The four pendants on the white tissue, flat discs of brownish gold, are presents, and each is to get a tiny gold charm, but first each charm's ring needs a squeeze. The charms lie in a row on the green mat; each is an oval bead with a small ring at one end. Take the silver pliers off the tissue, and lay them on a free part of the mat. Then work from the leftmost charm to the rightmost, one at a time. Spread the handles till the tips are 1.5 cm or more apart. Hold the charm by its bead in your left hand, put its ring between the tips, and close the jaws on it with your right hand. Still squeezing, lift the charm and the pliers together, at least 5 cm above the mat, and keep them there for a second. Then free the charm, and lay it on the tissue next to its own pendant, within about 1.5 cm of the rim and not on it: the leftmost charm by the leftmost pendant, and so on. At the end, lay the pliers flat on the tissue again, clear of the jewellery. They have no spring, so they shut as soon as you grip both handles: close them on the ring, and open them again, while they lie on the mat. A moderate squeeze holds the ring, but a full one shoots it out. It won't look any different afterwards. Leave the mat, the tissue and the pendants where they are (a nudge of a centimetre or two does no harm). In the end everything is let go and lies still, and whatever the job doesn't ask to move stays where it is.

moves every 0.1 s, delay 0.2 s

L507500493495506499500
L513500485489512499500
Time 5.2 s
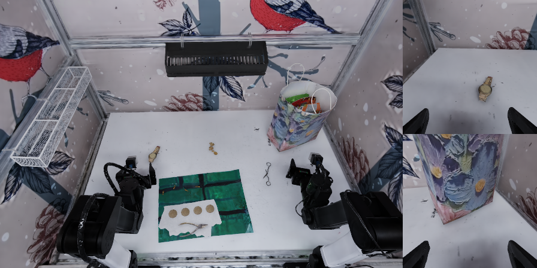C550 R599697374522522595597500477093 L434698370488522597599501512093

L519499479486517499500
L522504475482519499500
L525518473476521501495
L526522473473522502495
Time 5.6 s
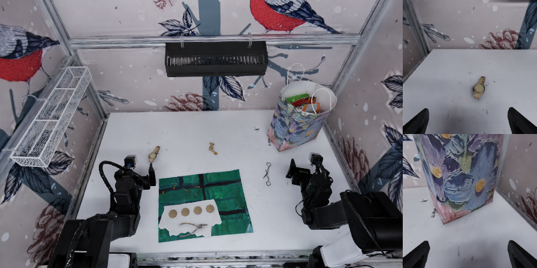C550 R599697374522522595597500477093 L437693366499525597600500502093

L526516473475522503495
L527513472476523503500
L526512470477523504500
L525510470477523505500
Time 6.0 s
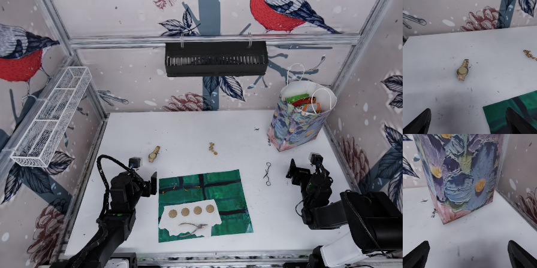C550 R599697374522522595597500477093 L444695358518548586598500480087

L525508469479522506495
L525505469480522506495
L524505468481522507500
L524503469482523508500
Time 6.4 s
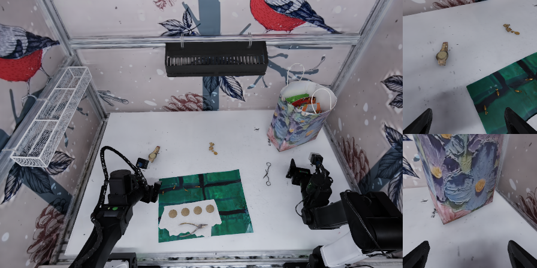C550 R599697374522522595597500477093 L449696352528563572593499464083

L523504469483523509500
L523505469483523509500
L522506468483522510494
L522505468484522510494
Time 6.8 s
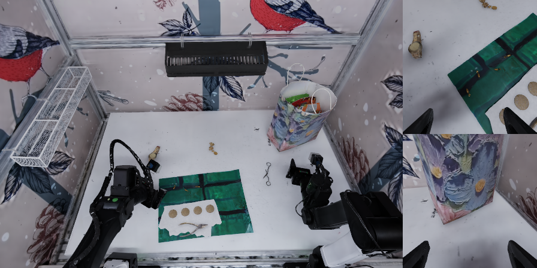C550 R599697374522522595597500477093 L455696345536576554584499445083

L521505467485521512495
L518506468486520513500
L516507468487520514500
L514508470488519515500
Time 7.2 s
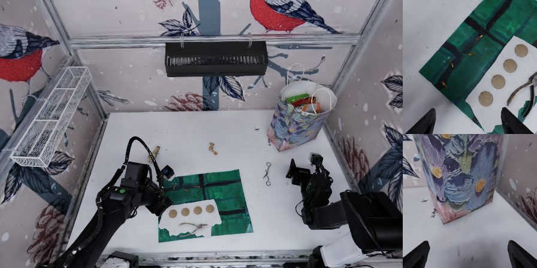C550 R599697374522522595597500477093 L463698337538587533569497428076

L513508471489519516500
L513508472490518517500
L512508473491518517494
L511508474492518518494
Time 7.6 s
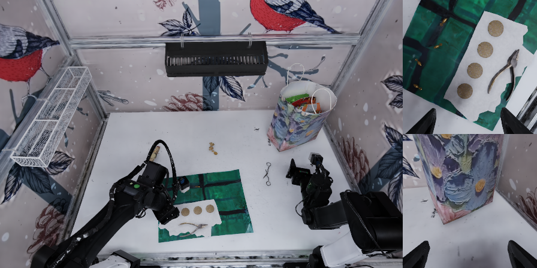C550 R599697374522522595597500477093 L470701329530594515552497415076

L504504483495511513500
L503503485496510512500
L503502486497509511500
L506502486497511512500
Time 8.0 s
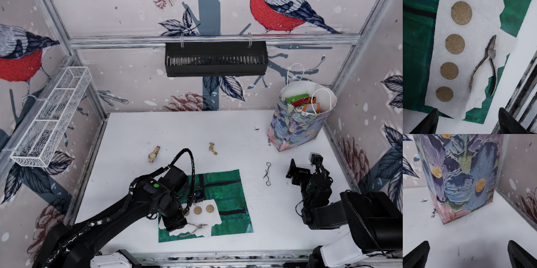C550 R599697374522522595597500477093 L474703322517598504537497407071

L503501489497507509500
L500500492498505508500
L500499492498504508500
L502499491498505508500
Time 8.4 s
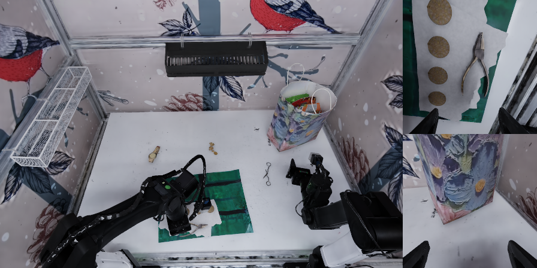C550 R599697374522522595597500477093 L477705320511599501529498404071

L502500491498505507500
L500500492498504507500
L500500492498504507500
L500499493498503507500
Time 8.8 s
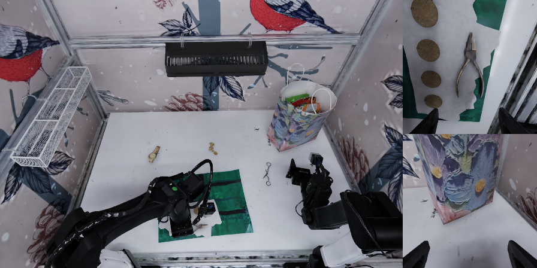C550 R599697374522522595597500477093 L479706318505600499521498402071

L499497495499501505500
L497496497499500504500
L496496498499499503500
L496496498499499503500
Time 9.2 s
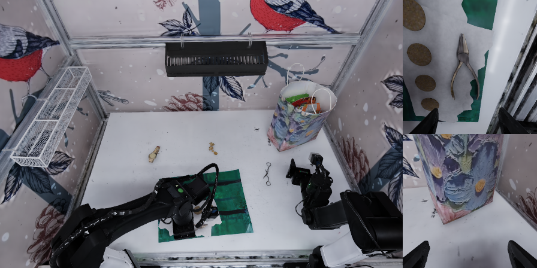C550 R599697374522522595597500477093 L480706317503600499519498402071

L496497498499499503500
L497497498
L497499498
L498500498
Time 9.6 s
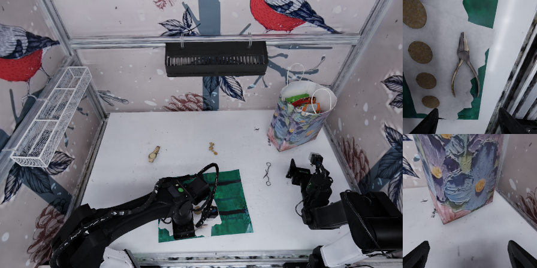C550 R599697374522522595597500477093 L480705317501600499519498402071

hold
hold
hold
hold
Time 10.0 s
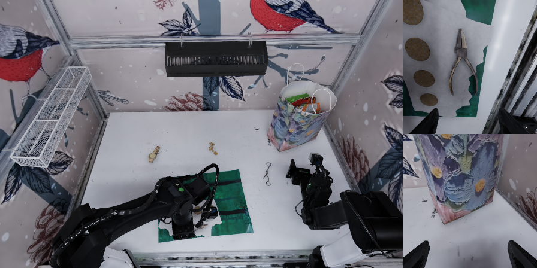C550 R599697374522522595597500477093 L479705316500600498520498402071

L500506502500500500495
L500512504500500500495
L500517506500500499495
L499521507
L498522505
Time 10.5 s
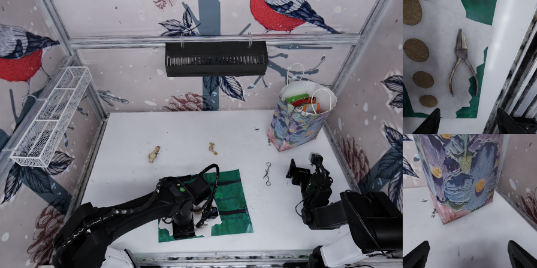C550 R599697374522522595597500477093 L480707317500600497520498402065

L498521504
L499516503
L499514502
L499513502
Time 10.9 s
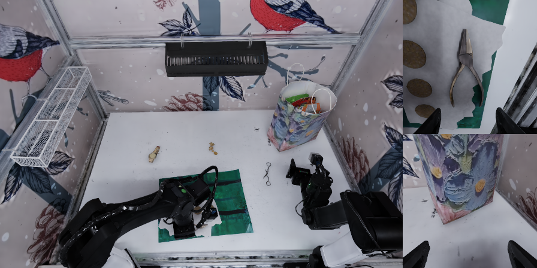C550 R599697374522522595597500477093 L479712318499600497520498402065

L498514501
L498512500
L498512500
L498512500
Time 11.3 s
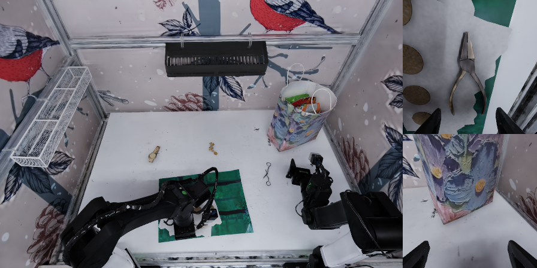C550 R599697374522522595597500477093 L480714318500600498520498402065

L497511500
L497510499
L497508500
L497507499
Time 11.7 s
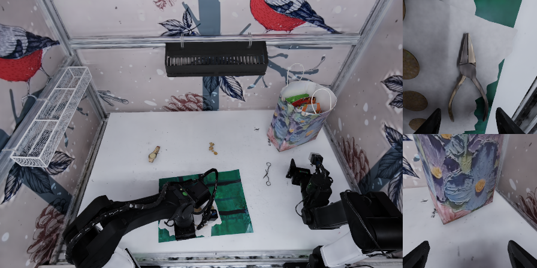C550 R599697374522522595597500477093 L480716318500600498520498402065

L496506499
L496506499
L496506498
L496506498
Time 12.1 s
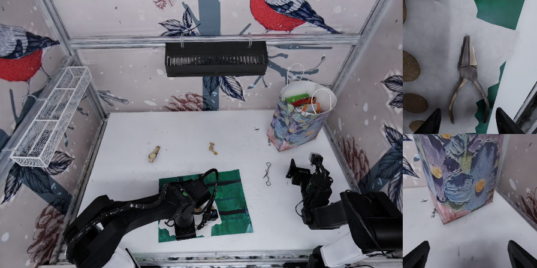C550 R599697374522522595597500477093 L480717318501600499520498402065

L496504499
L498502500
hold
hold
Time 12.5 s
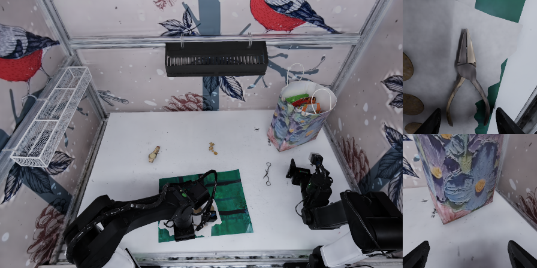C550 R599697374522522595597500477093 L479718318500600498520498402065

hold
hold
L500500499500500500488
L500500499500500500488
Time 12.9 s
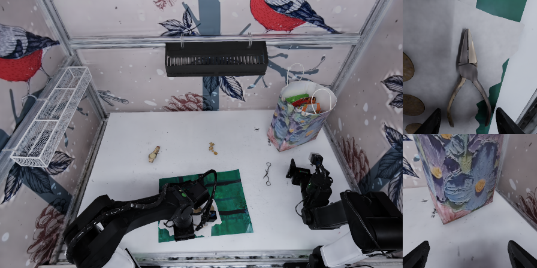C550 R599697374522522595597500477093 L479718318500600498519498402065

L500500499500500500493
hold
hold
hold
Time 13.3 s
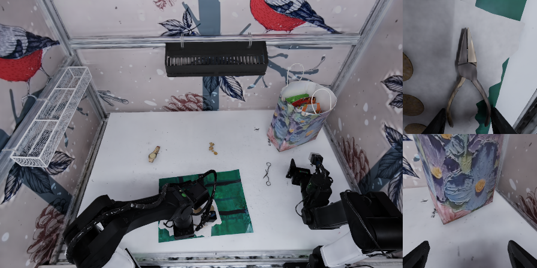C550 R599697374522522595597500477093 L479718318500600498519498402053

L500499500500500500488
L500499500500500500488
L500499500500500500493
L500499500500500500495
L500499500500500500495
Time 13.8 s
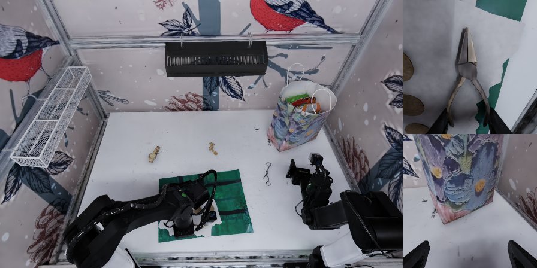C550 R599697374522522595597500477093 L479718318500600498519498402046

L500499500500500500495
L500499500500500500505
hold
L500496500
L500493500
L501486500500497500500
L501480501500494500500
L504473503501487499500
L507469506502481498500
L506476504501484499500
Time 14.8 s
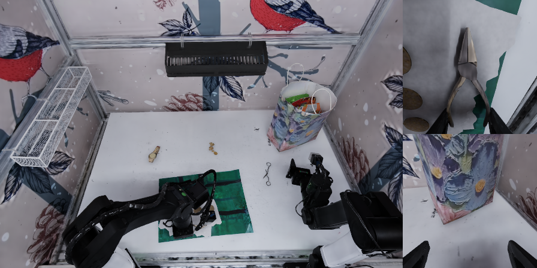C550 R599697374522522595597500477093 L478715318499600497523497403046

L504484503501489499500
L501491501500494500500
L501493501501496499500
L503493502501497499500
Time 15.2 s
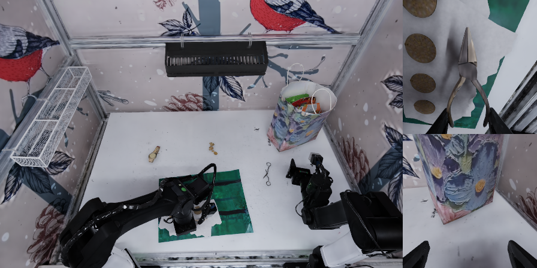C550 R599697374522522595597500477093 L479711318499600497534497406046

L504493503502498498500
L505494504
L504495503
L503498502
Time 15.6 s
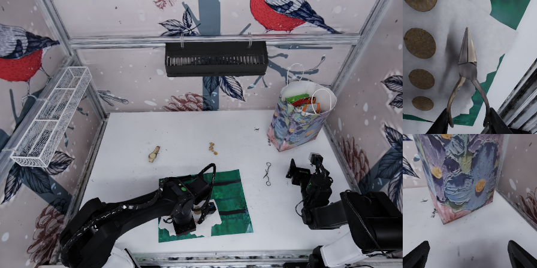C550 R599697374522522595597500477093 L479709318499600497536498407046

hold
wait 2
L506499504500492500500
L512498507500484500500
L517498510500478500500
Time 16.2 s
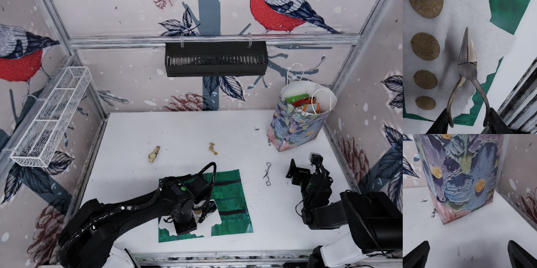C550 R599697374522522595597500477093 L481708319501600499540498408046

L518501509499474501500
L516504508498472502500
L516504507498471502500
L515503508498471502500
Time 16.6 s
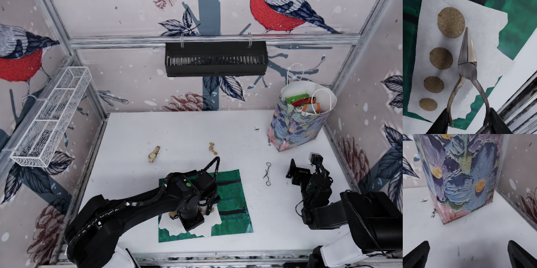C550 R599697374522522595597500477093 L487706322503600500557498418046

L515503508497471503500
L515504508497471503500
L516505508497471503500
L516506507497470503500
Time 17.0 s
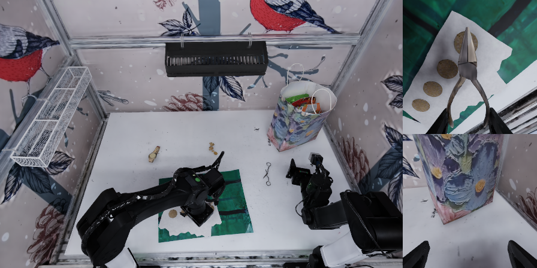C550 R599697374522522595597500477093 L494705325503600500579498439046

L516506508497470503500
L516507508498470503500
L515508507498471503500
L514509506497471503500
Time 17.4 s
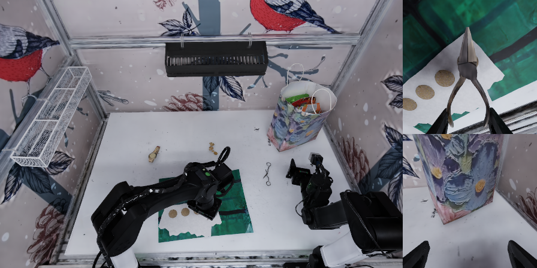C550 R599697374522522595597500477093 L501705328504600501593497463046

L513509506497471503500
L513509506497470503500
L513510506497470503500
L513510506497470503500
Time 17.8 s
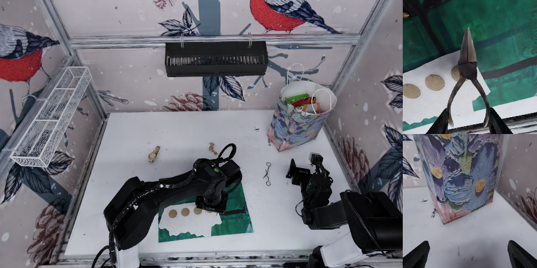C550 R599697374522522595597500477093 L507705331505600501599496490046

L513511506497471503500
L513512506496471503500
L513512505496471504500
L514513506496471504500
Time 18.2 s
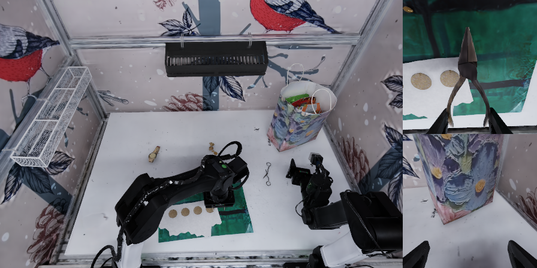C550 R599697374522522595597500477093 L513705334505600502599495514046

L513513505496471504500
L512514505496470504500
L511514505496470504500
L511515505496470505500
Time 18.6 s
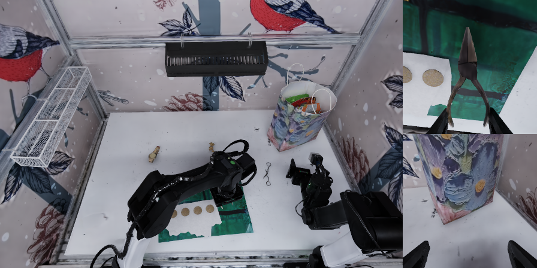C550 R599697374522522595597500477093 L521705337506600502591494540046

L511515504496471505500
L510518504496471505500
L508521503496472505500
L505526502496474505500
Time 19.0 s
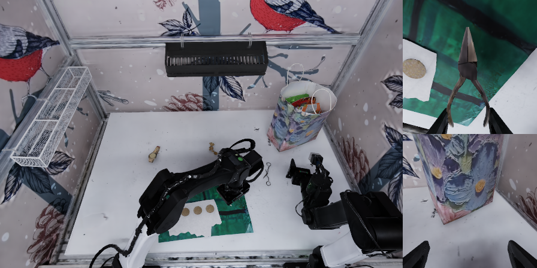C550 R599697374522522595597500477093 L528706341506600503574493567046

L502529501496478506500
L500530500496482506500
L500527500497486505500
L498524499497491504500
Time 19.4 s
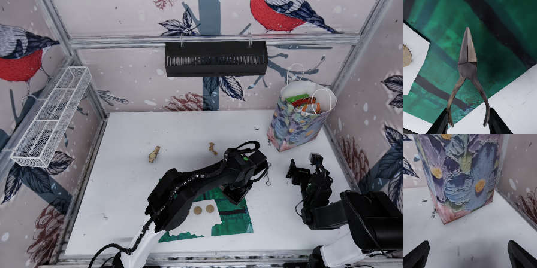C550 R599697374522522595597500477093 L531711342504600502559496581046

L498522499498495503500
L497523499498497503500
L496525498498498504500
L494527496497499505500
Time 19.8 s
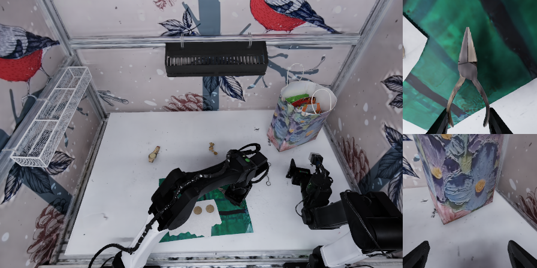C550 R599697374522522595597500477093 L532712343505600503554495584046

L492528495497500506500
L490527494496500506500
L490525494496500506500
L490523495496500506500
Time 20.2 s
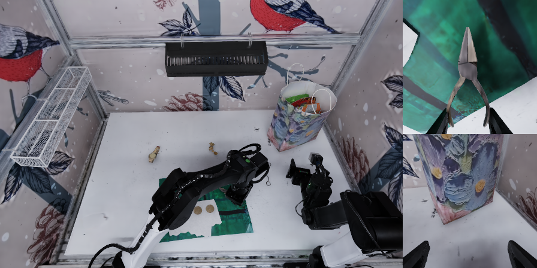C550 R599697374522522595597500477093 L533714343506600503554494584046

L490522495497500506500
L490522495497500506500
L490522495497500506500
L491519495497500505500
L494512497498500503500
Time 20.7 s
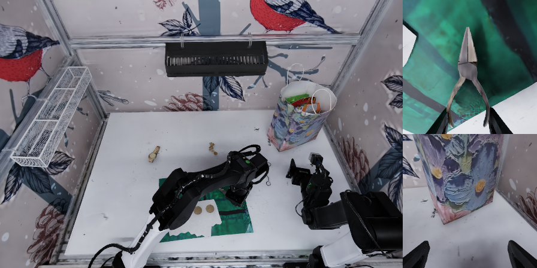C550 R599697374522522595597500477093 L532717342503600501554497584046

L497503500
L498502500
L498502500
L499500500500500501514
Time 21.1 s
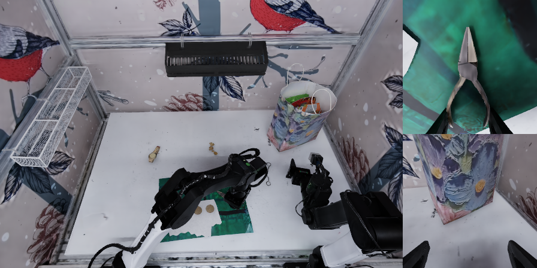C550 R599697374522522595597500477093 L531719342502600500554499584047

L500497500500500501508
L501497501500500501510
L503497504
L503493504
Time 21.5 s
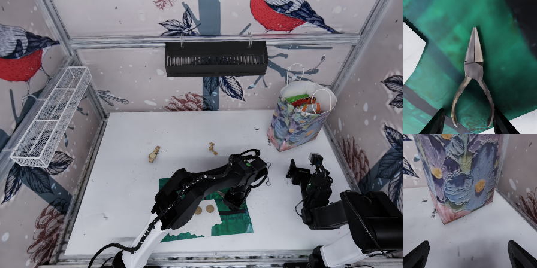C550 R599697374522522595597500477093 L531719341500600499554500584056

L502488503
L501481503
L500477502
L498473501
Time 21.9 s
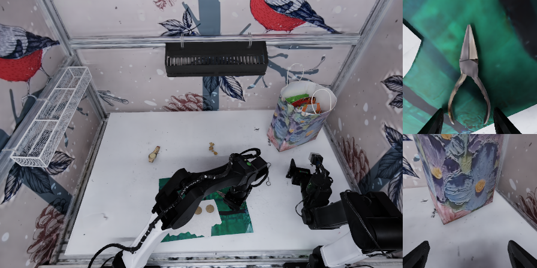C550 R599697374522522595597500477093 L532717342501600500554499584059

L497470500
R487501492497493501491 L489467501500504501500
R473503484494486501491 L482464502500509501500
R476503484494488501495 L483469502500509500500
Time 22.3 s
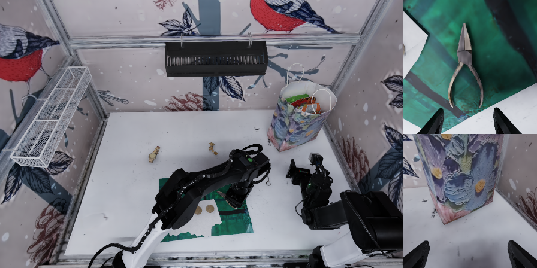C550 R599697374522522595597500477089 L532712342501600500554500584059

R469508482491484501491 L474469505501514499495
R465516480487482500491 L464472508502518498495
R470517481488484500495 L467477506502516498500
R468517480488483499491 L466482509503519496493
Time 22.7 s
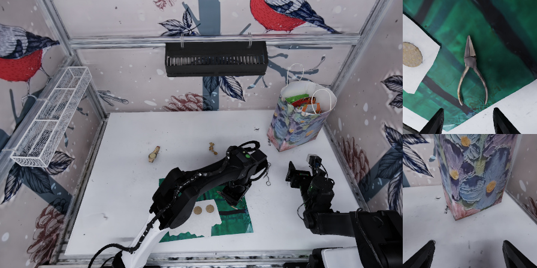C550 R590694368507525597600501492076 L523708342498600497564504577055

R467521478486482498491 L468485512504522495493
R470520479487484498495 L471487510503520496500
R468518478487483498491 L470486513504521495493
R467521477486482497491 L468487514504523495494
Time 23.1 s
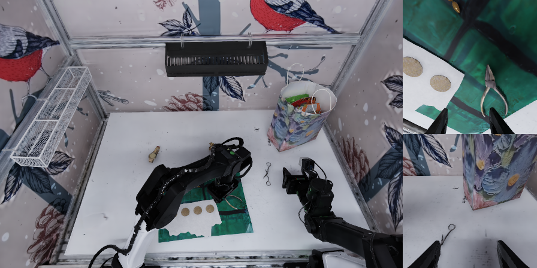C550 R582694364494531595600501506068 L512708343497600496574505567049

R470519479488484497495 L470488510504522495500
R468516480489483497491 L469487512504523495493
R466514481489482496491 L467488513504524495493
R470511484490484497494 L472488511504522495500
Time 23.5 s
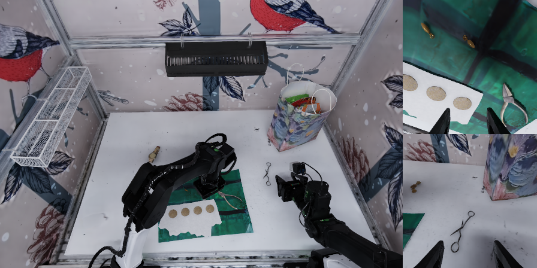C550 R572699358479542588597501523053 L500708345498600496586504551039

R469507486492483497491 L468488511504522496493
R467506487492482496492 L467489512505524495493
R469505488494484497500 L471489510504522496500
R467506488493483496492 L468490512504523496493
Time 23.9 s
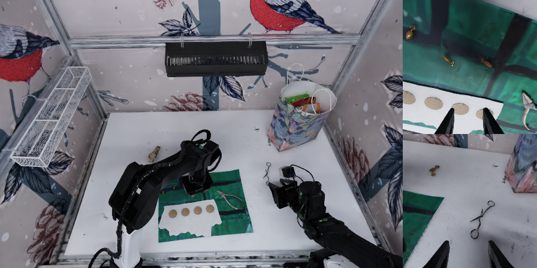C550 R564702354468550581593501536043 L490709347499600495593503536031

R466509487493482496492 L467490512505525496493
R470507490494484496495 L471491509505523496500
R468508490494483496492 L468491511505523496493
R466508490494482495492 L467491513505525496493
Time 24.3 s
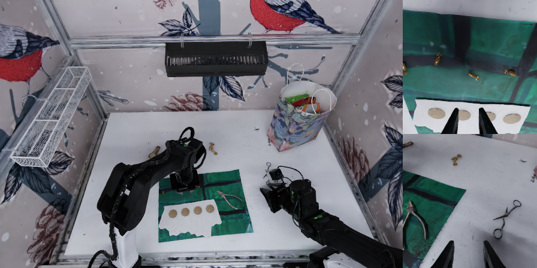C550 R554706350457558569585501553033 L476710349499600494599502517023

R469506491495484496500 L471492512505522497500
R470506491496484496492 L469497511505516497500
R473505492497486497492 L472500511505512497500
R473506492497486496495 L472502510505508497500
